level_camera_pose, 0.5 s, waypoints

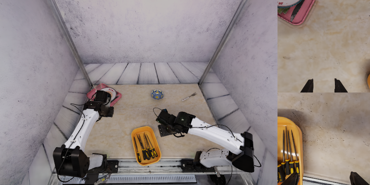R 168 715 309, -4 95 32, 97 -4 23, 70. L -216 701 425, 4 92 40, 99 0 -11, 28. Camera 888, -1 75 66, 100 1 0
R542679327496595532597496523070 L446675356504592540599500489028

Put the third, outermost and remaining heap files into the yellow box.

R543677328492594532597499525070 L446675356504591540599500489029
